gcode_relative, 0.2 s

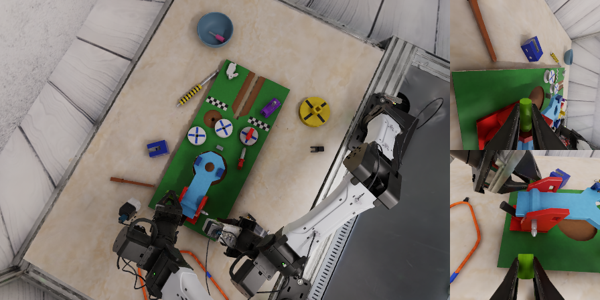R 281 172 75, 72 3 -69, 5 -100 0, 21. L 436 167 87, 33 -67 -67, -1 -71 71, 15. Camera 318 72 845, 6 -12 -99, -89 -46 0

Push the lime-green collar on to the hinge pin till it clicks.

T1 G91 G1 X0.5 Y-0.4 Z-0.2 A0.0 B0.0 C0.0 S0.0
T2 G91 G1 X0.0 Y0.0 Z0.0 A0.0 B0.0 C0.0 S0.0
